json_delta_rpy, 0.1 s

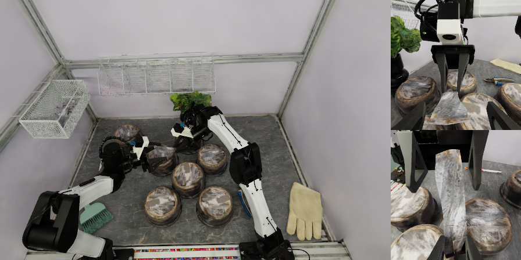R 378 27 185, -30 83 -46, 95 32 -4, 26. L 343 92 214, 36 -93 -7, -93 -36 2, 75. Camera -135 -46 893, 66 -1 -76, -5 -100 -2

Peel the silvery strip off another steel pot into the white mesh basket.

{"right": {"grip": 0.17}, "left": {"position": {"x": 0.1, "y": -0.3, "z": 0.5}, "rotation": {"roll": 0.1, "pitch": 0.1, "yaw": 0.1}, "grip": 0.82}}
